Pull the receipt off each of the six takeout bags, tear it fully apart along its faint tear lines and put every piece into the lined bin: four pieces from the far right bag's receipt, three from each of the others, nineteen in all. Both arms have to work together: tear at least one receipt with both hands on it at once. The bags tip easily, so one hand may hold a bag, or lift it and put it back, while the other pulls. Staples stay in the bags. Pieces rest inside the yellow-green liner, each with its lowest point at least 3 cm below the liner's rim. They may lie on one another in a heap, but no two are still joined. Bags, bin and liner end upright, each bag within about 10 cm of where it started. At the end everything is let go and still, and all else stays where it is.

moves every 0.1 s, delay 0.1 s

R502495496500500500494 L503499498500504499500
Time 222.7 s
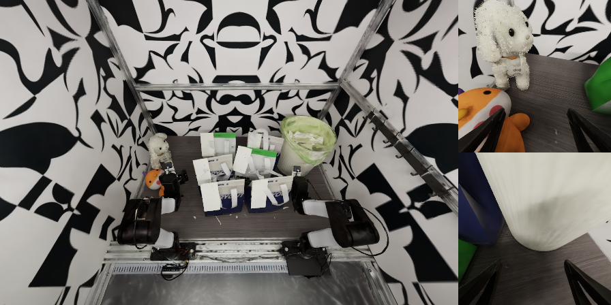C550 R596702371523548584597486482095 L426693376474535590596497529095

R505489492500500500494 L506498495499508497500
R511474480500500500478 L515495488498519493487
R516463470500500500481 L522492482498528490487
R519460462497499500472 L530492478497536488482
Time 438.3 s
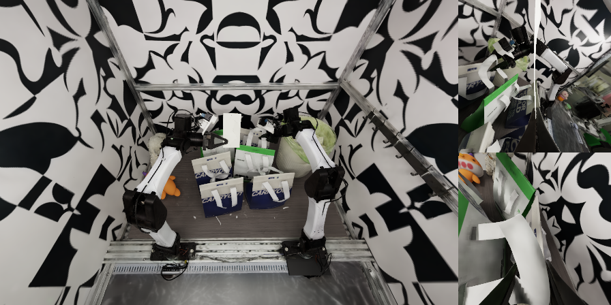C550 R548655409437565543531470590038 L503623368599512499506441419000

R502510495496500499500
R501506495497500499500
R502498495497500500500
R503488496
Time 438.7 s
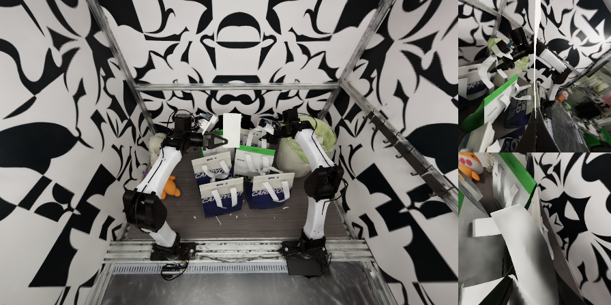C550 R548657408438567541531472591038 L503623368599512499506441419000

R504471502499503506500
R504456507500507512500
R503445510499512524500
R500439512498515534500
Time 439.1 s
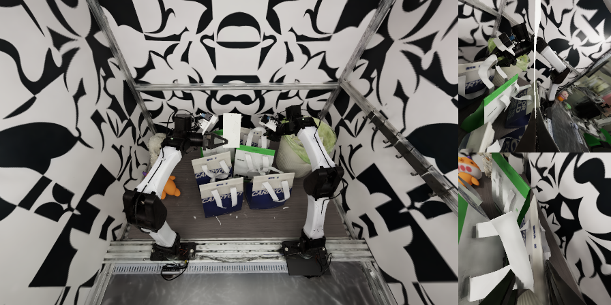C550 R551651410437564544536474590038 L503623368599512499506441419000

R499432509497515541500
R499416504499513545500
R500397493501509548500 L507500501500501500500
R501386484502505550500 L514499501500503500500
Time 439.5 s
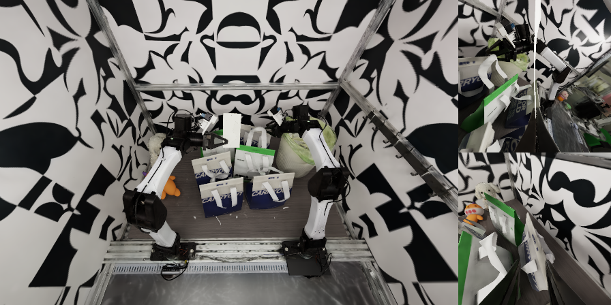C550 R553643414428547551558501582038 L503623368599512499506441419000

R503389469500498548500 L530496502500507500500
R504395459499492545500 L545494503500511500500
R504406445496486540495 L556493506500513500500
R505415434494482535495 L558496506499513501500
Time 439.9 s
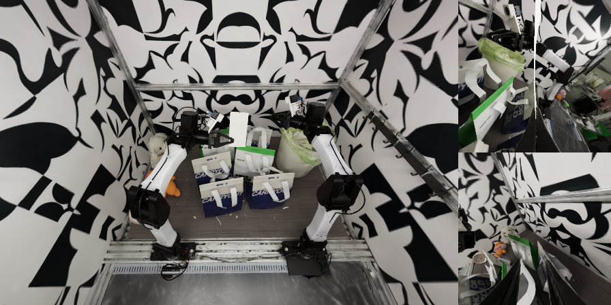C550 R556620409416515553555533577037 L512620368599511491499443418000

R504427425493480527500 L556498505497512502500
R503436419493478521500 L555498505497512502500
R500449427496481514500 L544502503496509502500
R499461438498484508500 L533506502496507502500
